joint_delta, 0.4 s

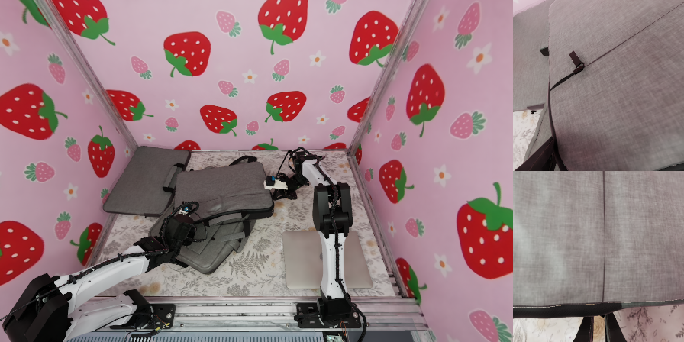R joints 6 132 108 -68 -40 -93, 425 -153 63, -9 65 -76, 99 13 0, 12. L joints -36 69 32 -15 -36 -4, 288 219 92, 75 18 -64, -14 -90 -42, 71. Camera -92 -88 879, 63 1 -78, 0 -100 -2

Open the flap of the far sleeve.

R505500500495494495488 L474587588451392324499
